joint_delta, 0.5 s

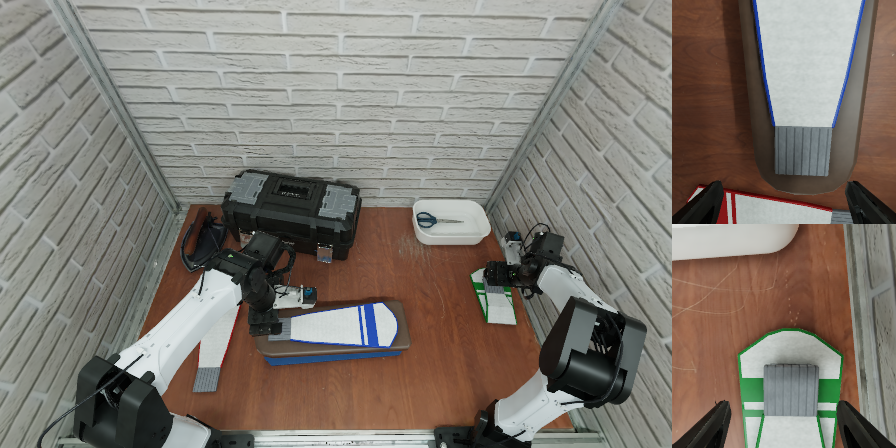R joints -26 101 67 -28 -10 -19, 392 -466 82, 50 -5 -87, -9 -100 1, 77. L joints -24 89 75 -69 8 64, 262 159 151, 7 -20 -98, -100 -3 -6, 82. Camera -44 44 864, 63 -4 -78, -3 -100 2

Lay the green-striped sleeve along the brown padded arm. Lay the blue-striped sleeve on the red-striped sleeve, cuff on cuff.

R500500499500501500501 L500499499463501500501
